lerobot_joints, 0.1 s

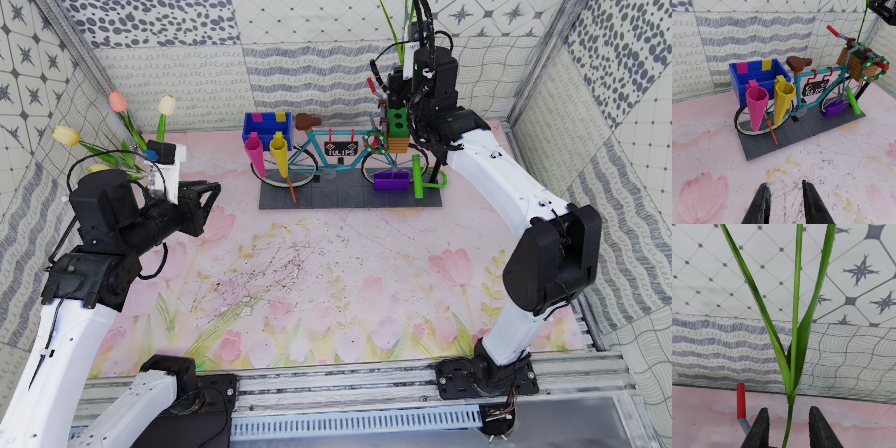R joints 18 100 93 -6 16 2, 536 -166 355, 97 6 -24, 7 -100 3, 22. L joints -10 48 54 -29 19 0, 289 206 320, 79 -47 -38, -45 -88 16, 19. Camera -117 2 858, 51 -2 -86, -5 -100 -1
{"right_j1.pos": 18.0, "right_j2.pos": 99.5, "right_j3.pos": 92.7, "right_j4.pos": -6.3, "right_j5.pos": 15.6, "right_j6.pos": 1.7, "right_grip.pos": 25, "left_j1.pos": -9.8, "left_j2.pos": 48.0, "left_j3.pos": 54.4, "left_j4.pos": -29.3, "left_j5.pos": 19.2, "left_j6.pos": -0.1, "left_grip.pos": 21}

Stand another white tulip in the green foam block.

{"right_j1.pos": 18.5, "right_j2.pos": 95.7, "right_j3.pos": 90.0, "right_j4.pos": -5.9, "right_j5.pos": 16.6, "right_j6.pos": 2.0, "right_grip.pos": 25, "left_j1.pos": -9.8, "left_j2.pos": 48.0, "left_j3.pos": 54.4, "left_j4.pos": -29.3, "left_j5.pos": 19.2, "left_j6.pos": -0.1, "left_grip.pos": 22}
